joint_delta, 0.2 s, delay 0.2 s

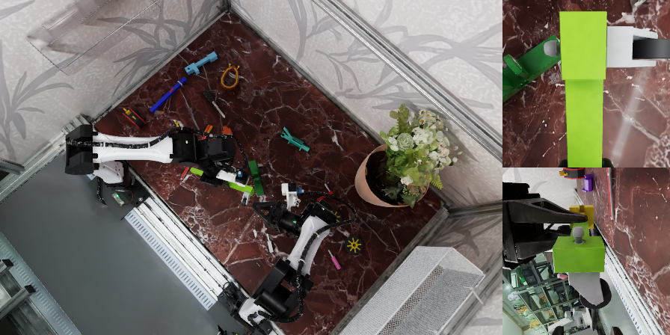R joints 10 114 78 -87 -71 -27, 259 -98 153, -34 90 -27, -4 -31 -95, 27. L joints -39 92 69 -43 20 23, 251 27 129, 7 -51 -86, -92 -36 14, 18. Camera 179 -152 1166, 15 15 -98, 71 -70 0

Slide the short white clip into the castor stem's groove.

R490482544461597451499 L579499495509501504482
